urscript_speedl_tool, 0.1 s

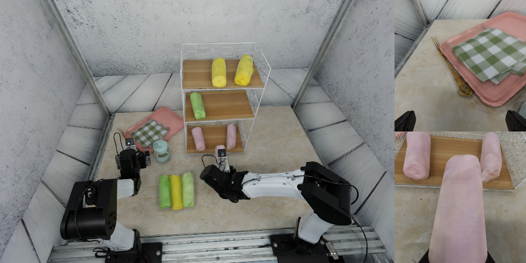R 103 745 418, 3 59 81, 100 -8 2, 38. L -298 745 494, -26 44 86, 97 10 24, 93. Camera 830, 0 76 64, 100 0 0

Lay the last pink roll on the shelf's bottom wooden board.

speedl(in_tool([-0.003, 0.002, 0.003, 0.03, 0.01, 0.00]), a=5) # right
rq_move(255) # right
speedl(in_tool([0.000, 0.000, 0.000, 0.00, 0.00, 0.00]), a=5) # left
rq_move(1) # left
